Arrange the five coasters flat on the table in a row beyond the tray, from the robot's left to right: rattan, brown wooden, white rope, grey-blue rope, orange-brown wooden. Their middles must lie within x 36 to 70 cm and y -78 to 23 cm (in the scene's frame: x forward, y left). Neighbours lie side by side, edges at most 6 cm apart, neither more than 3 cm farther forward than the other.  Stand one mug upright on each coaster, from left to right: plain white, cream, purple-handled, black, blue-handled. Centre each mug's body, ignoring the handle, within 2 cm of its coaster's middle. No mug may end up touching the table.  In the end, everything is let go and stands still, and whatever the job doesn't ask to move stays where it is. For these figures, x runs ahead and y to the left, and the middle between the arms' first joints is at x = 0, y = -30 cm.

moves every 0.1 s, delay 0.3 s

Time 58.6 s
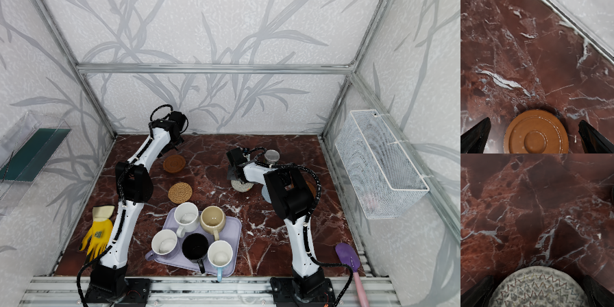C550 R519723395509585553598501483094 L425702423459583538569501572093

R499511461492501500500
R501511470492501501500
R503511474491500501500
R507506484491500501500
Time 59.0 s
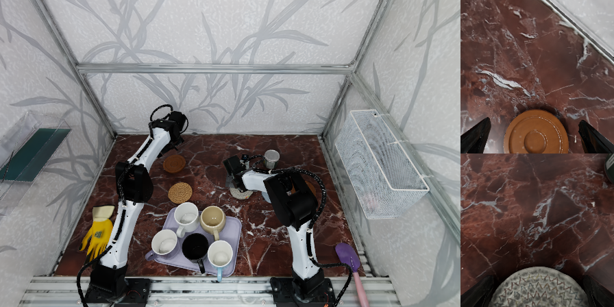C550 R517723388510584554598500481094 L425702423459583538569501572093

R511501493491500501500
R511490497491499501500
R509479500492499501500
R506468502494499500500
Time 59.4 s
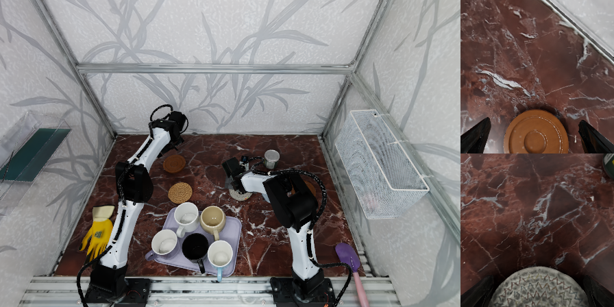C550 R517723387510584553598500480094 L425702423459583538569501572093

R503461501496498500500
R501464498497498500500
R501467497497498500500
R502474496
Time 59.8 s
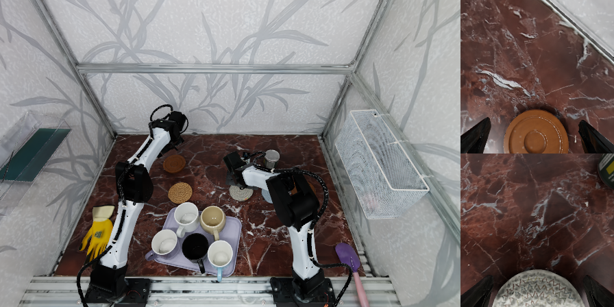C550 R518717389510587549598500480094 L425702423459583538569501572093

R502479496
R503484495
R503484496
R502483497
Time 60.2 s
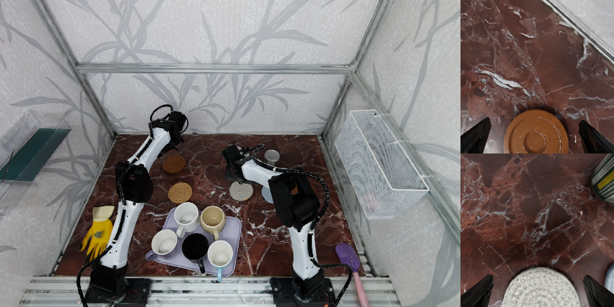C550 R518713389511588547598498480094 L425702423459583538569501572093

R501483498
R500484499
R501489500
R501496500
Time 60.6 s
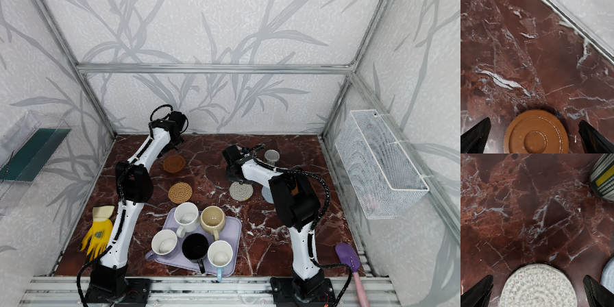C550 R518711388510588546598498481094 L425702423459583538569501572093

hold
R502502501
hold
hold
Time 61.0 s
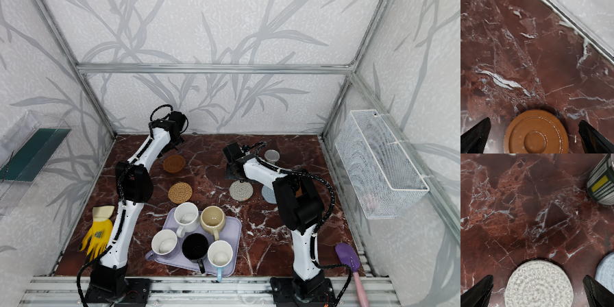C550 R518709388509588547598500482094 L425702423459583538569501572093

hold
hold
hold
R507497492498500501500 L500500498500505500500
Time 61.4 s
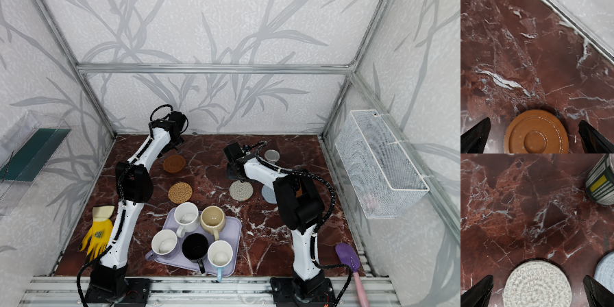C550 R518709388509588547598500481094 L425702423459583538569501572093

R514493485496500501500 L499500498499509500500
R521489476493500501500 L498497495499517500500
R525487471492500501500 L498480500503522498500
R522491471491500501500 L498468504506526497500
R518497473491499500500 L499463510509528497500
R511504479493499500500 L501469509508530498500
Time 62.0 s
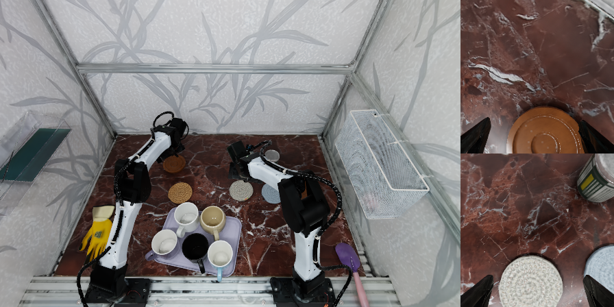C550 R523705385508589544598501480094 L424711418462586534577509563093

R506508484494499499500 L502478505505531498500
R503508488495499499500 L502481503504531499500
R503506491497499499500 L502480503504531499500
R502505492 L502478502504532499500
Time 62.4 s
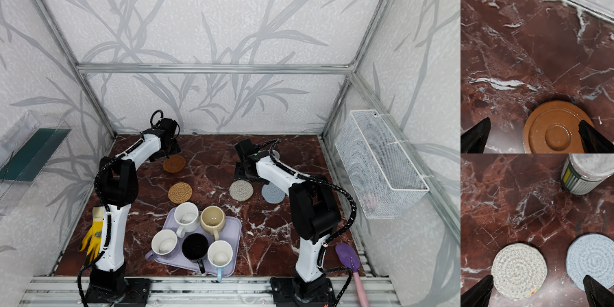C550 R526702381507591540598501480094 L423707418476586544592506539093

R502505493 L503476501504532498500
R502504494 L503476500504532498500
R501502496 L504478498504532499500
R500500498 L504479497504533499500
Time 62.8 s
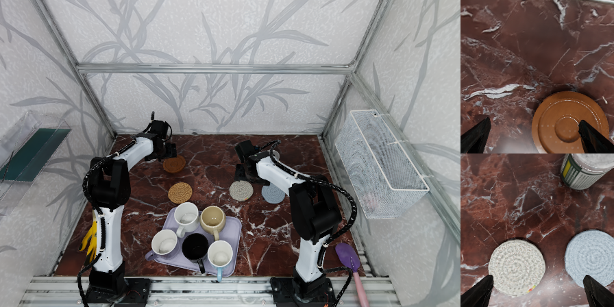C550 R527703379507592538598500481094 L421708417490588547599505512093

L505480495504533499500
L504480495504533498500
L504479494504533498500
L504480492503533498500
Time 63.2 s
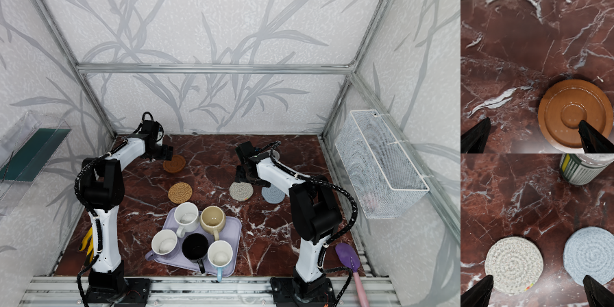C550 R527704379507592538598500481094 L420708416502589546599504487093

L505480490502533498500
L506479491502533498500
L506480493503533498500
L505486491501533498500
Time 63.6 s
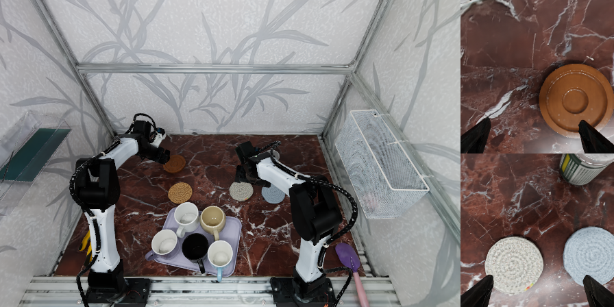C550 R527704378507592538598500481094 L419708414516589542592503460093

L505495488499533498500
L504503486497533498500
L505505484496533498500
L505504483496532497500
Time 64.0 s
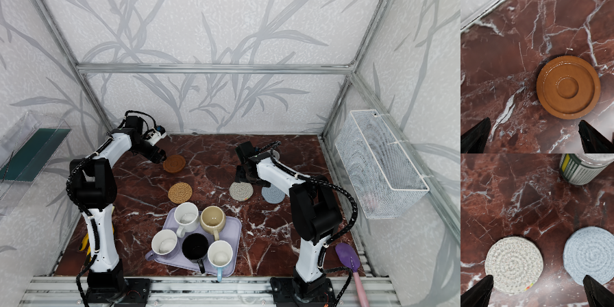C550 R527704378507592538598500481094 L418702414527588539576505436093

L505502483496532497500
L505503482496532497500
L505505482495531496500
L505510483495527496500
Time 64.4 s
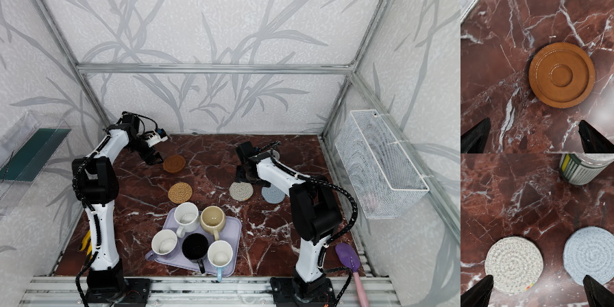C550 R527704378507592538598500481094 L417704413535590526552504415093

L506512483494522495500
L506512483494517495500
L506508487495511495500
L506506489496507495500
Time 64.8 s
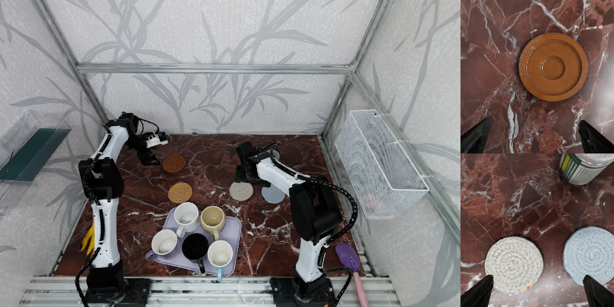C550 R527704378507592538598500481094 L417708413539591516530503405093

L506505492497504495500
L506505495498503495500
L505505496498502495500
L505504496498501495500
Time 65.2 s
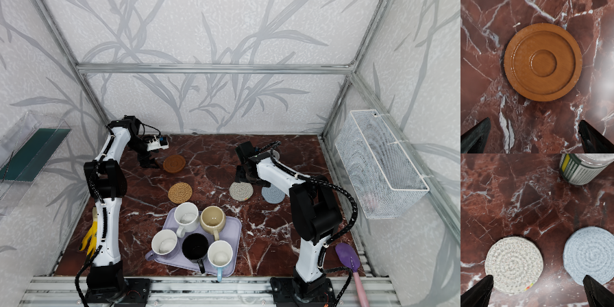C550 R527704378507592538598500481094 L417710412540591511524501403093

L505501497499501495500
L505498497499501495500
L505498497499501495500
L505498497499501495500
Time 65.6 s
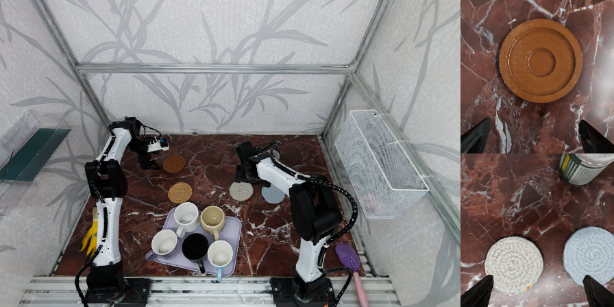C550 R527704378507592538598500481094 L417712412540591510523500403093

L506498496499501495500
L505499496499501495500
L503500496499500497500
L501501496
L500500497
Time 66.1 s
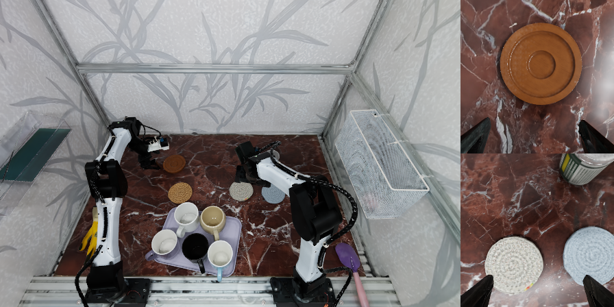C550 R527704378507592538598500481094 L418711412543590510523501403093

L500495501
L500494502
L500495502
L503502504
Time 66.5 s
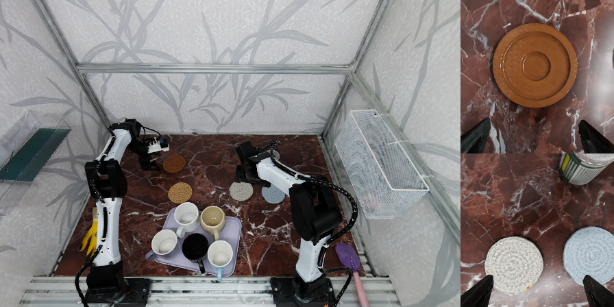C550 R527704378507592538598500481094 L418713410544589508523498403093

L505509506
L506516504
L506520501
L509521500
L514512503
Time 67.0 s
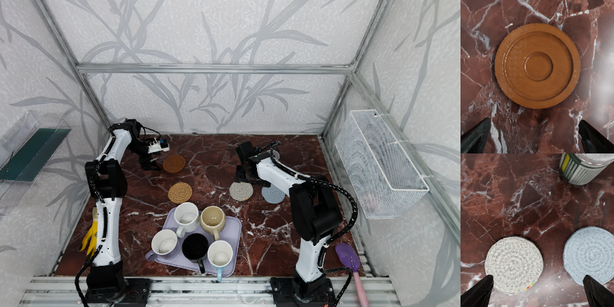C550 R527704378507592538598500481094 L418715411544589510523499403093

L519501509504500500500
L523500508
L528499506501502501500
L530499505
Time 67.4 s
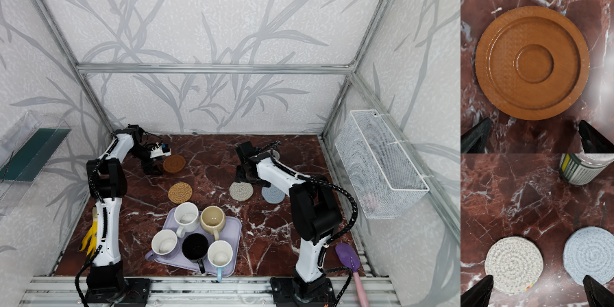C550 R527704378507592538598500481094 L420721411545589509523498403093

L534499502500505501500
L537501498500507501500
L541504493499509501500
L543509488498511501500
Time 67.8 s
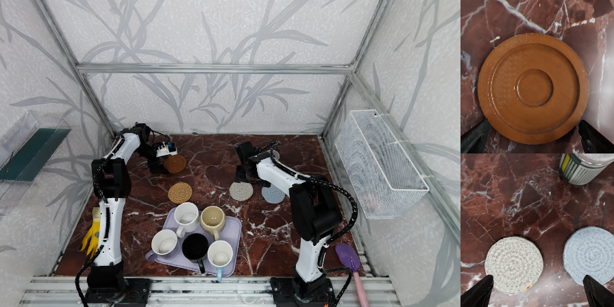C550 R527704378507592538598500481094 L428720412545589509520499402093

L544509485497512502500
L544510483497514502500
L542510482498514503500
L539511483498515504500
